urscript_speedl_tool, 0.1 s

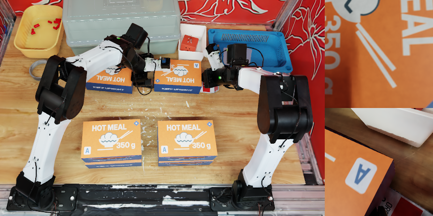R 189 816 566, -47 75 47, 86 26 43, 0. L -1 825 567, 50 86 11, -5 15 -99, 70. Camera 852, 4 88 47, 100 -5 0

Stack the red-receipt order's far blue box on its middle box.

speedl(in_tool([0.023, -0.084, 0.012, 0.25, 0.04, -0.09]), a=5) # right
rq_move(255) # right
speedl(in_tool([0.109, 0.013, -0.003, 0.02, 0.26, 0.18]), a=5) # left
rq_move(59) # left
